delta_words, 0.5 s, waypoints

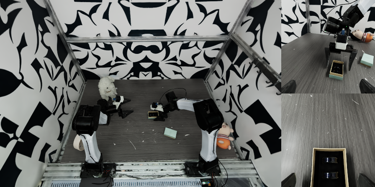R 110 860 487, -73 68 -2, -2 1 100, 90. L -68 749 492, 97 2 25, 25 -5 -97, 90. Camera 886, 0 78 63, 100 0 0

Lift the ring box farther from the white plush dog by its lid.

R right 19 up 57 tipaway 0 open 1 L right 128 down 44 near 74 tipnear 1 cw 16 tipleft 17 open 1
